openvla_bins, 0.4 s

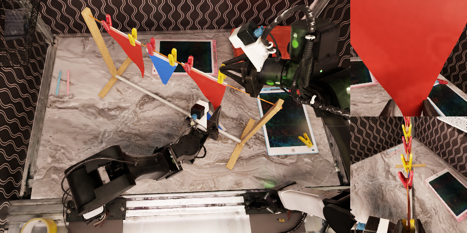R 121 -115 550, -76 -21 61, 51 -78 36, 14. L 123 -27 739, 51 -81 30, 82 35 -44, 32. Camera 866, -1 -37 -93

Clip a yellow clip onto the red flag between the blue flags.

127 130 133 128 127 128 0 128 128 128 128 128 128 71
